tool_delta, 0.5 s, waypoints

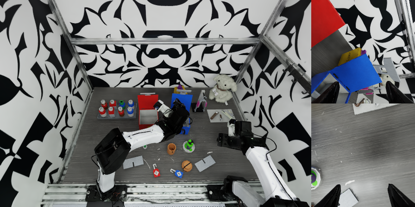R 396 778 364, 2 89 46, 98 6 -17, 72. L 108 663 527, 6 25 97, 49 -85 19, 72. Camera 892, 1 78 63, 100 -1 0

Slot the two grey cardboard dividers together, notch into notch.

R440477511481463570499 L534428442485453555499
